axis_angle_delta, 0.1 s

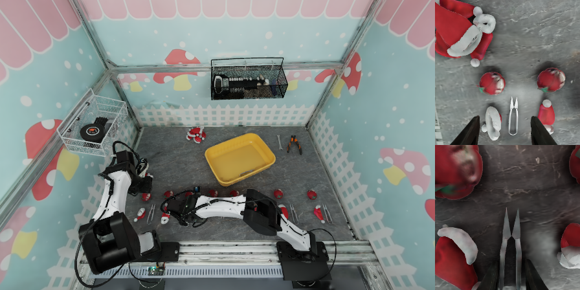R 154 137 15, 27 0 -96, 0 -100 0, 26. L 237 375 122, 20 1 -98, 0 -100 -1, 50. Camera -121 42 884, 63 0 -78, -1 -100 0

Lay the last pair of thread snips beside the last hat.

right position: 0.2 -0.2 3.2; rotation: -0.09 0.18 0.98 3.1; gripper: 2.9
left position: 0.0 0.0 0.0; rotation: 0.94 0.35 0.04 0.1; gripper: 5.0
